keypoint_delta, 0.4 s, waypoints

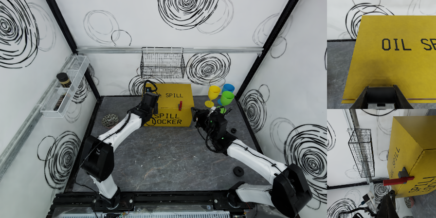R 167 611 506, -40 15 90, 5 99 -15, 0. L -72 668 583, 0 58 81, 100 0 0, 34. Camera 901, 1 77 64, 100 -1 0

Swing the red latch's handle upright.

R509506493503504501504504501 L500500500489500500511500500
